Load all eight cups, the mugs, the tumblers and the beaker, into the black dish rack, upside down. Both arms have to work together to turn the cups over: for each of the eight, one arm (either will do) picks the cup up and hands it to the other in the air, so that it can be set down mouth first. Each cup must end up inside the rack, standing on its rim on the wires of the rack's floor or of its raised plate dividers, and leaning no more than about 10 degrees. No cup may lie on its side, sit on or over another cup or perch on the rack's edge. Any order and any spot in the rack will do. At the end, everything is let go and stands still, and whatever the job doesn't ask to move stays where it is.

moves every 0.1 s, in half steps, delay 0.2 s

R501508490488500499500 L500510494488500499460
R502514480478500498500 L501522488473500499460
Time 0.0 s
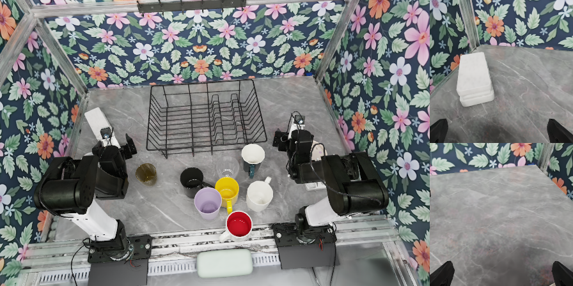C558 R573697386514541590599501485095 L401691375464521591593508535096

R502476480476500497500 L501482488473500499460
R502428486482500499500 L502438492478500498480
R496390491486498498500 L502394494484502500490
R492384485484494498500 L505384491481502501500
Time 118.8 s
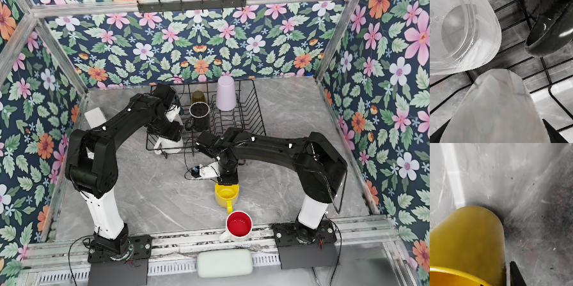C558 R509701335500600502497498600011 L453692379508597522594501465086

R499498498498500501494 L505500505
R499498498498500501494 L506500508
R499498496 L507500506
R502498494 L507498506
R503492497497498497494 L506496508
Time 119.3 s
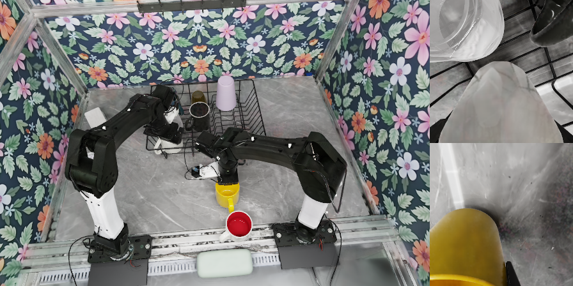C558 R509701336500600503497497600007 L452693377507598520594501465094

R504488499493498494494 L504496507
R498464506491498493494 L504496507
R494446513491498493494 L504496507
R475414524495500511494 L503496505
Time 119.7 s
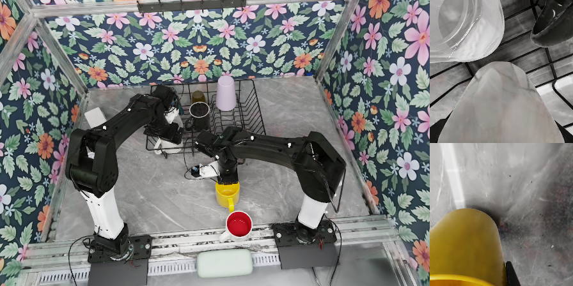C558 R509700336502600502497498600007 L452694378507598520594501465094

R457392527499502525494 L503496505
R426388550507506562494 L500498500500500500500
R399388571515508594494 L499498496498500499500
R404378589525504617494 L496486484493502502500
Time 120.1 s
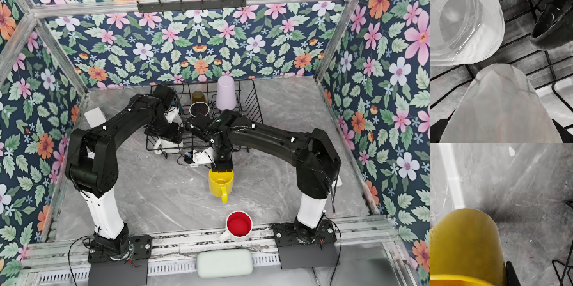C558 R502686342493600503499497600007 L453693378507598521594501465094

R404354604539500636494 L491472473489502503500
R428324592554488640494 L489434466489500501500
R448296581566480641494 L489404459492500500500
R482270549585468634494 L509382484506492485500
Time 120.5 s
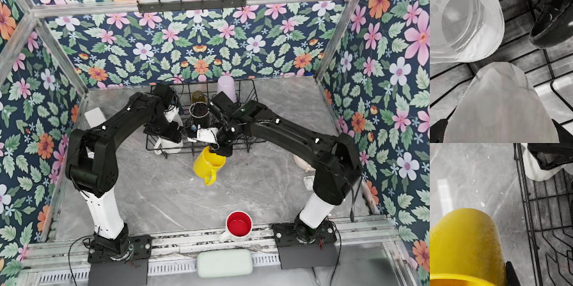C558 R495676354451586512511492599007 L452691378506598519594501466094

R508248523599462628494 L529368506521484469500
R541254478614456611494 L568378538536470438500
R568264444626454598494 L599392563543460413500
R575326426618460577494 L617404562542462389500
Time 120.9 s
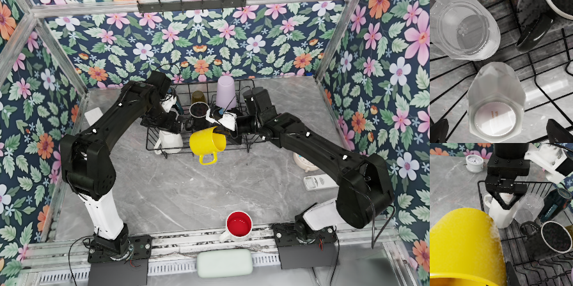C558 R497659364415545528518475595007 L455677379513596526595495470094

R573386417608468558494 L624406554537466375500
R553448432578478539494 L620392524531480369500
R531490450552486523494 L614366501529490367500
R513480470535492514494 L600346464524508370500
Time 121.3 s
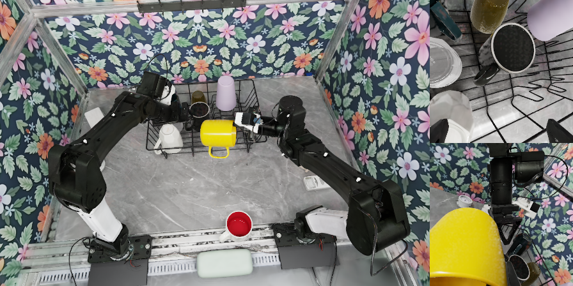C558 R508646360404507527519448583007 L468671384545577545589456488094

R504466485528496512494 L586338431521522373500
R504458495524500511494 L566344392516538384500
R505462497522502510494 L548354360513548394500
R505466497520502510494 L529380338510554413500
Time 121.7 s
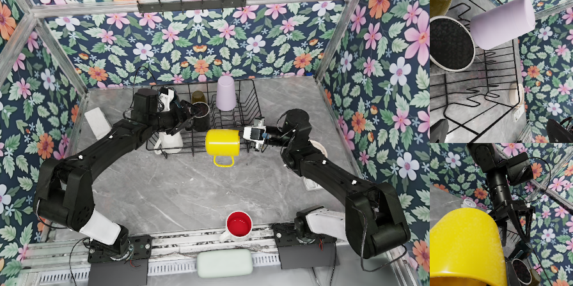C558 R510649355402502522517443580007 L480664378577540550550414492094

R504466499520504510494 L515402323507558429500
R506468500518504509494 L503434355505546454500
R506468500518504509494 L497462391502534471500
R504470499516502509494 L498470435507522483500
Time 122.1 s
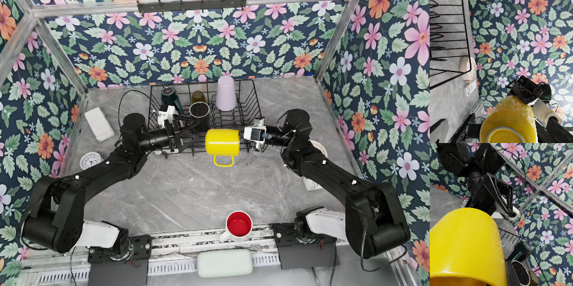C558 R510649355402501521517442579007 L484657357594507533510401493094

R503472497517502507494 L499476458509514490500
R502474499515502506494 L501474473512508493500
R502480499511502505494 L500476479512506495500
R502484499508502502494 L500480479514506496500
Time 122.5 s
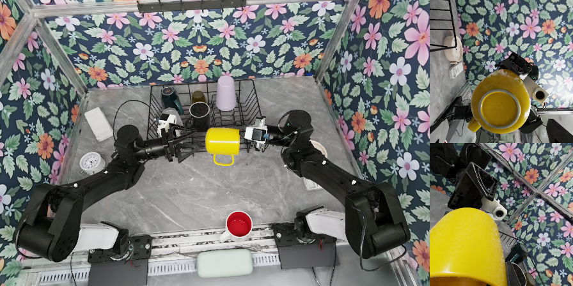C558 R510647355402498522518440578007 L484655349597500524501400496094

R502490501 L499480481514504496500
R502494501 L498484485511504497500
L500488492509502498500
L501496496
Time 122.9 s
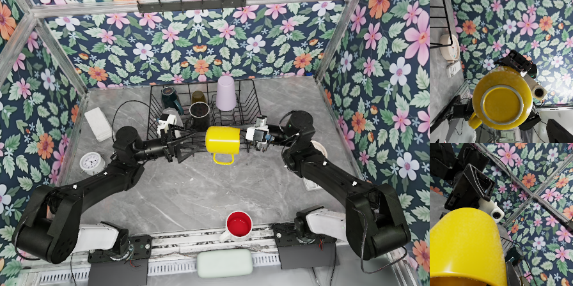C558 R510645354402496522519437575007 L484653348597498523500400493094

hold
hold
hold
hold
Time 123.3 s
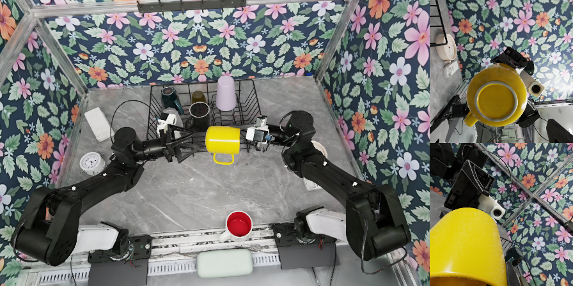C558 R510645354403496522520437575007 L484652347598497522499400490094

hold
hold
hold
hold
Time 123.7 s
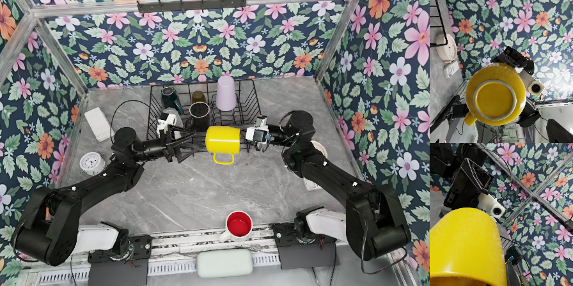C558 R510645355403496523520437575007 L484652347598497522499401490094

R500496500
R500496500
R498496499 L510496503500494494500
R498496499 L519488505502486486500
R498496499 L540494505500486485500
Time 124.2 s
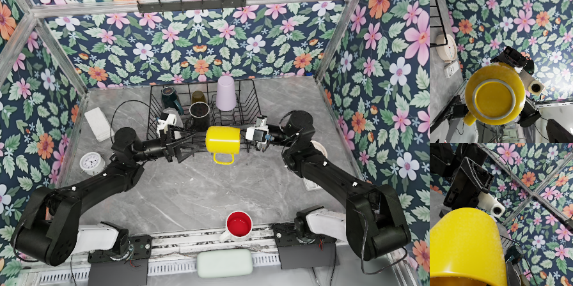C558 R510645355403497523520437575007 L484652346598497522499401489094

R498496499 L551500512496486484500
R498496499 L559502521494488490500
R500496500 L559500525493490494500
L549486526497494495500
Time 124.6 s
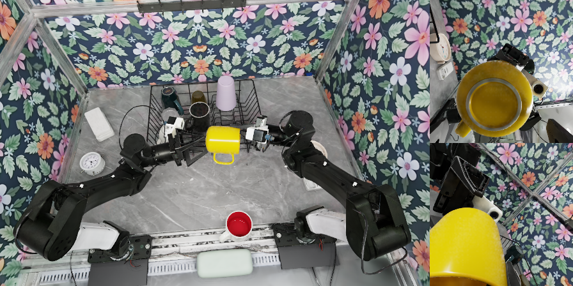C558 R510645355403497523520437575007 L492654344597493523495401490094

L543478525501496496500
L526486520
L512490516
L504494516
